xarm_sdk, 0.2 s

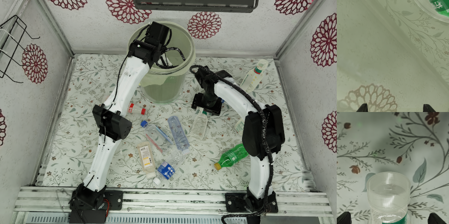R 381 -137 51, 0 0 -100, -30 -96 0, 76. L 584 103 214, 72 8 -69, -54 68 -49, 53. Camera -25 38 860, 44 -1 -90, 1 -100 2
right.set_servo_cartesian([381.4, -136.7, 51.2, -179.9, 0.0, -17.2])
right.set_gripper_position(689)
left.set_servo_cartesian([583.9, 103.2, 214.2, -144.5, 32.2, -120.7])
left.set_gripper_position(483)

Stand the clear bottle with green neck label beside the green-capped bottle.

right.set_servo_cartesian([386.5, -134.9, 32.9, -179.6, -0.6, -17.7])
right.set_gripper_position(686)
left.set_servo_cartesian([574.5, 96.8, 240.7, -140.8, 31.0, -118.2])
left.set_gripper_position(484)
